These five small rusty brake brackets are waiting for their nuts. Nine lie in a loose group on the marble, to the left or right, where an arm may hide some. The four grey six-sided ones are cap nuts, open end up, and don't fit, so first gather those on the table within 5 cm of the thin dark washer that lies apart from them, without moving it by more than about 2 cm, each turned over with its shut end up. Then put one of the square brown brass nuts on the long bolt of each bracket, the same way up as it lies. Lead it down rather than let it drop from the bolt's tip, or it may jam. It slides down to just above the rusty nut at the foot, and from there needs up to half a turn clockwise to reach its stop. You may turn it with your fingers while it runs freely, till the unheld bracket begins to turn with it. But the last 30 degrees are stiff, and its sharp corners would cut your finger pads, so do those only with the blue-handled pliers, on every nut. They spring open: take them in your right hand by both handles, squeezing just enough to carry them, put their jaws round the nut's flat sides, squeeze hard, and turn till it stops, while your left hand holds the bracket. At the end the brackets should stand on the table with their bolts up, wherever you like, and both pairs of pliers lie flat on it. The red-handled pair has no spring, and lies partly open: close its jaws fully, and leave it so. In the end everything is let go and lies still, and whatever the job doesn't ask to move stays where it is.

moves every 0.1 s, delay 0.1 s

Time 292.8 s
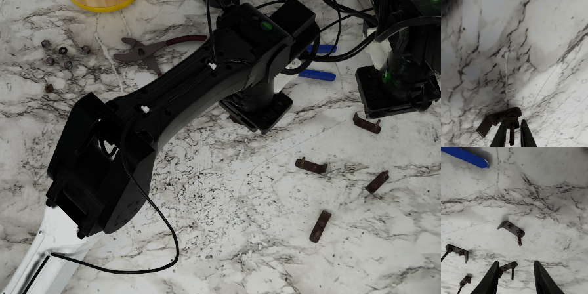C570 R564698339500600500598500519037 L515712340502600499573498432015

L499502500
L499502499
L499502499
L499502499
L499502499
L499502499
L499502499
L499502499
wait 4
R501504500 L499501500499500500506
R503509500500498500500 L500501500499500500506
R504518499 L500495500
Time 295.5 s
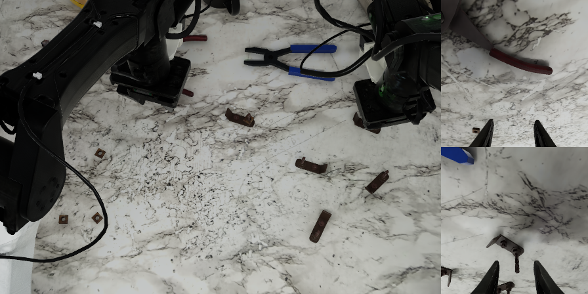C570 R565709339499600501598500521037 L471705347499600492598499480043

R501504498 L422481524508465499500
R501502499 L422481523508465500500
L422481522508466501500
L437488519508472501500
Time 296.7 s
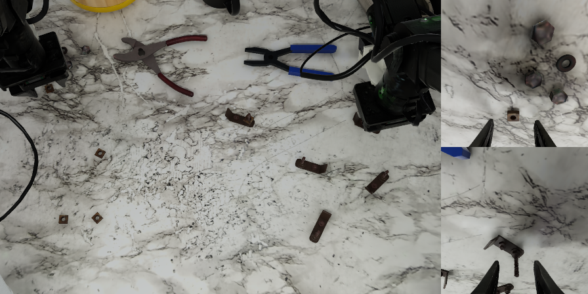C570 R565710339500600500598500522037 L430713357502600499593499536043

L500504503
L500502502501499501500
L499500503
L499499504
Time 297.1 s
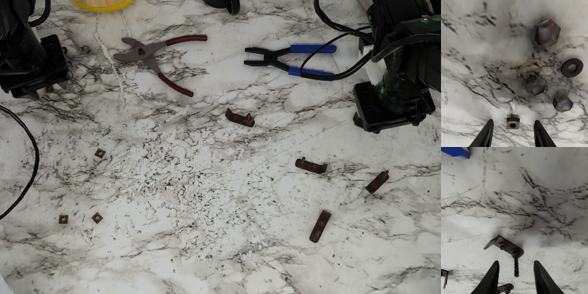C570 R565710339500600500598500522037 L430715357502600499593499536043

L499499504
L500499503
L500499504
L500499504
L499499503
L499499503
L499499503
L500498504
L499496504
L499494506
L498491506
L498490507
L498489507
L499489506
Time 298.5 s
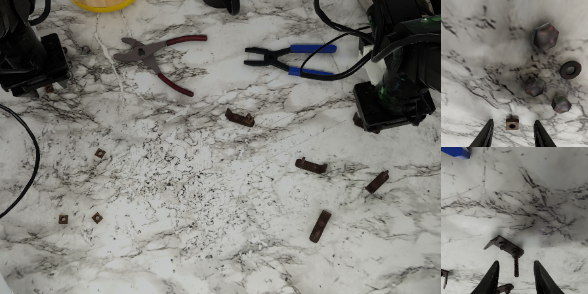C570 R565710339500600500598500522037 L430714357502600499593499536043

L499490504
L499491503
L499492503
L499492504
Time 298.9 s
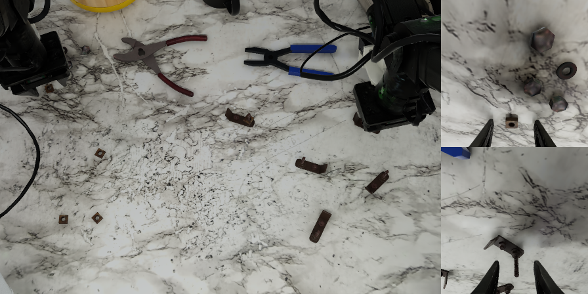C570 R565710339500600500598500522037 L430714358502600499593499536043

L499492504
L499493504
L499495502
L500497500
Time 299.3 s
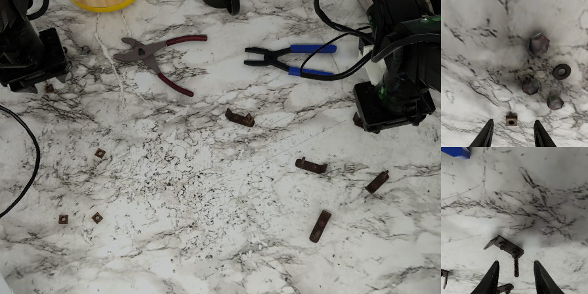C570 R565710339500600500598500522037 L430712358501600500593499536043

L500498500
L500498501
L500498501
L500498501
L500498501
L500498501
L500498501
L500498501
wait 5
L500499501
L500500501
L500502501
L500504501
L500506501
L500508500
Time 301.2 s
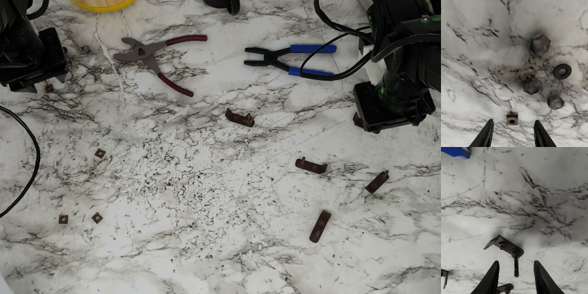C570 R565710339500600500598500522037 L430712359501600500593499537043

L500509500
L501510498
L500510497
L500510495
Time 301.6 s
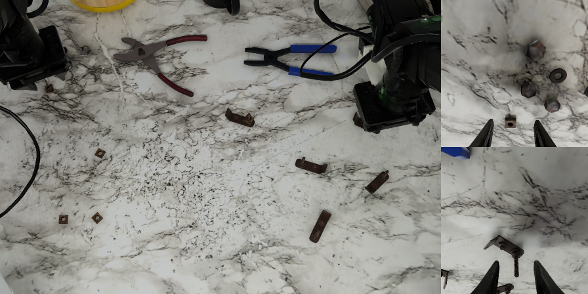C570 R565710339500600500598500522037 L430712360501600502593499537043

L500509495
L500510494
L500509494
L500508495
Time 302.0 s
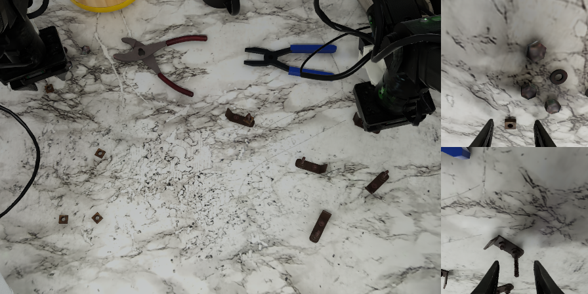C570 R565710339500600500598500522037 L430713359501600501593499537043

L500505498
L500503500
L500503499
L500503499
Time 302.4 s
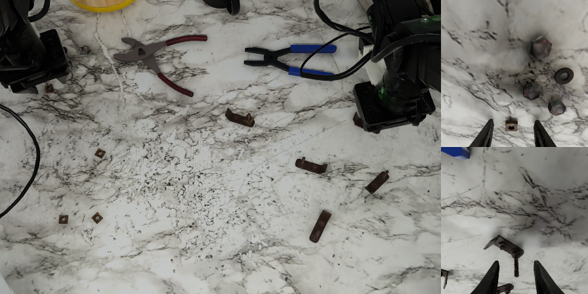C570 R565710339500600500598500522037 L430714359501600501593499537043

L501503499
L501503499
L500502499
L500502499
L500502499
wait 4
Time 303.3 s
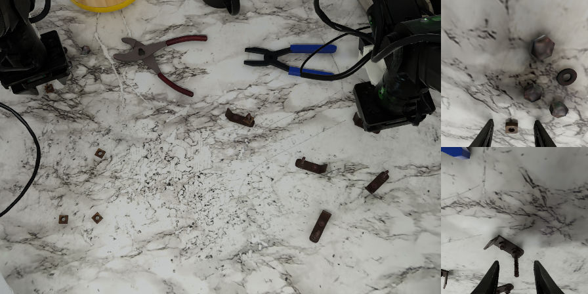C570 R565710339500600500598500522037 L430715359501600500593499537043

hold
R500500500500500500462 L500500500499501500470
R500500500500500500462 L500500500499501500470
R500500500500500500484 L500500500499501500483
hold
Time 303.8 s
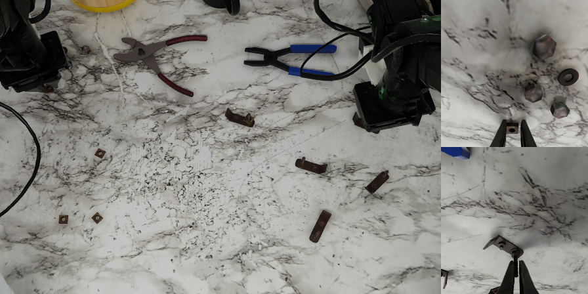C570 R565710339500600500598500522004 L430715358501600500593499537014

hold
hold
hold
hold
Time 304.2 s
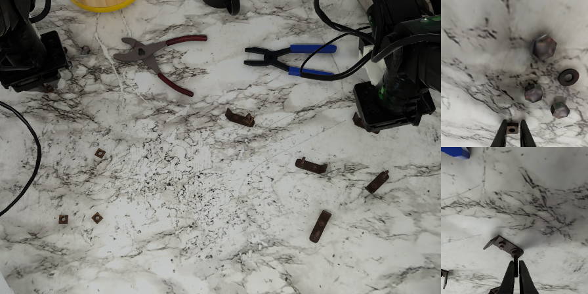C570 R565710339500600500598500522004 L430715358501600499593500537014

hold
hold
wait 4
R500494500 L501500500501500500487
R500489500 L500500500501500500487
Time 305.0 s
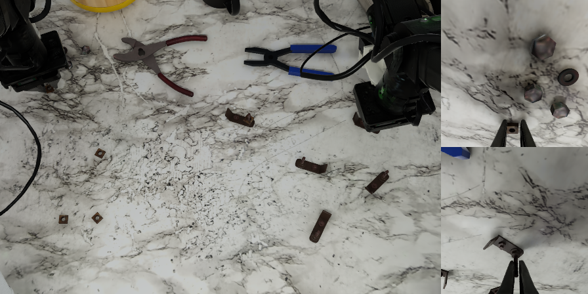C570 R565710339500600500598500522004 L430715358501600499593500536012

R497477500
R495466499
R479464494500496500496 L500495500
R464466488500493500496 L500491500
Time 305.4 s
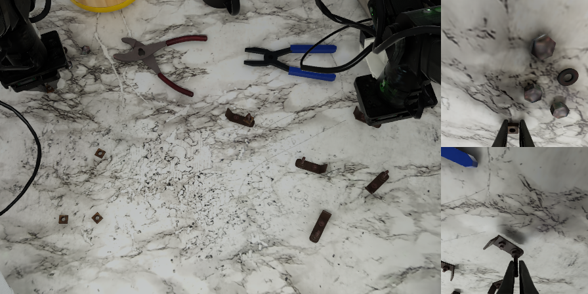C570 R564704341500600500598500522004 L430715358501600499593500536012

R440474481500488500496 L500480500
R425481477500485500496 L500468500
R419486477500485500496 L502461501501497500490
R419493478499485499496 L503458501502495500490
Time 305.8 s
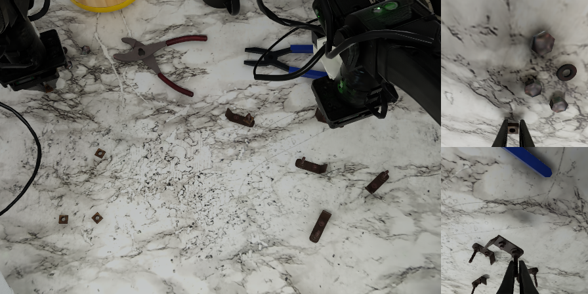C570 R541698336498600502592501539004 L430711359501600498593500536012

R422500479498487498496 L506465497501490500490
R424503478498487498496 L507471494501485500490
R438508481498490498496 L511475494502482500490
R451512484498492498496 L513476496503480500490
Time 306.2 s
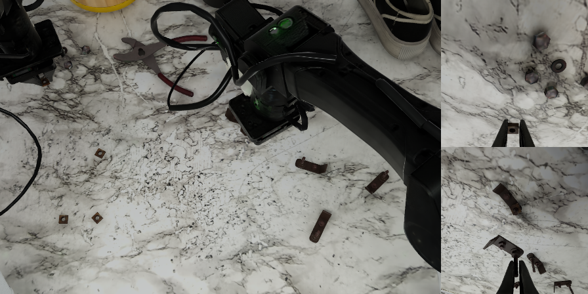C570 R514698331498600502583501556004 L430708358501600496589501545012

R475520489498496498496 L515477497504479500490
R490525493 L514479496504477500490
R498522496 L514480495503477500490
R498520498 L514482494503477500490
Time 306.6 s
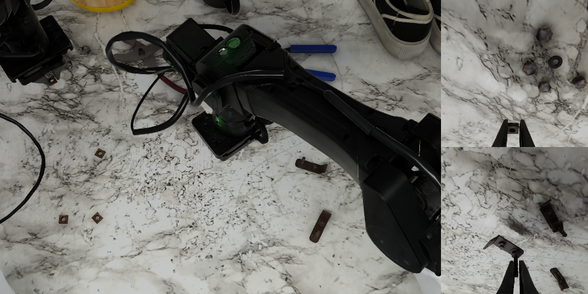C570 R508704328500600500581500559004 L434705357501600497579501561012

R498517499 L514483495503477500490
R498515499 L514483494503477500490
R499512498 L514483495503476500490
R500510497 L514483495503476500490
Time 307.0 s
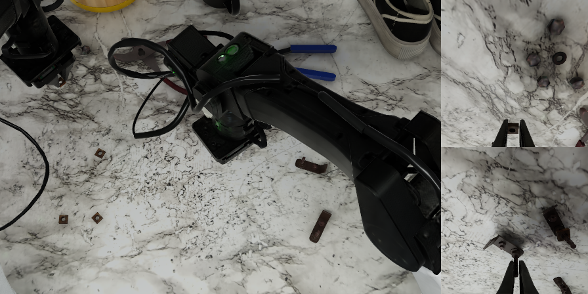C570 R507707329499600500581501559004 L438705356500600497566502575012

R501509497 L514483495503476500490
R501508497 L514483494503477500490
R501506497499501499522 L513483493503477500490
R501506497499501499522 L513483494503477500490
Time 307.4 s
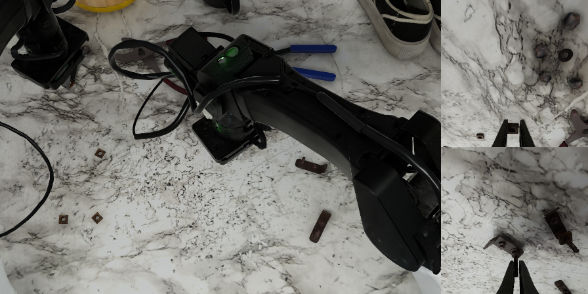C570 R507708329499600501581501559009 L441704355500600497549503587012

R501506496499501499517 L513483494503476500490
R501506496 L513483494503476500490
R501497496 L513483494503476500490
R501487498 L513483494503477500490
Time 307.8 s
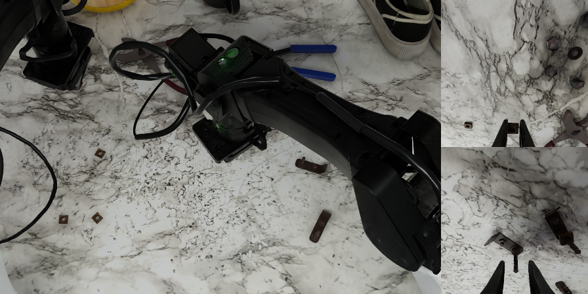C570 R507709328499600500581501558025 L445704354500600497530502595012

R511474497499508499500 L519484491503481499490
R521462497500516500500 L526484488503485499490
R544464494500533500513 L545484483504497499490
R563466494501547501513 L561483480505507498490
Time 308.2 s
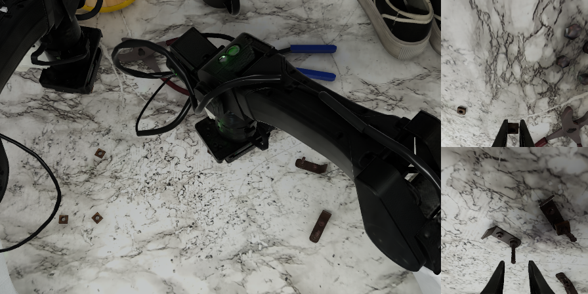C570 R512705327501600498588500548031 L452703351500600497519503598012

R577473493502558502507 L575484476506517497490
R577481496503564502500 L580484474506522497490
R571487497504564502500 L581485474506524496490
R566489498504562502500 L580485474506525496490
